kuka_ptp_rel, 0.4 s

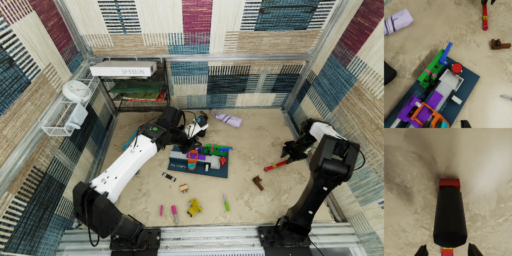R joints -24 118 89 -70 -12 46, 334 -417 47, -7 24 -97, -95 -32 -1, 37. L joints -30 85 83 -47 26 27, 308 44 260, 28 -67 -69, -91 -40 2, 24. Camera -109 69 863, 63 0 -78, -2 -100 -1

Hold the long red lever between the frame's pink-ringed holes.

R: PTP_REL {A1 0.15, A2 0.49, A3 -2.20, A4 2.49, A5 -0.15, A6 -0.17}
R: GRIP(37.7)
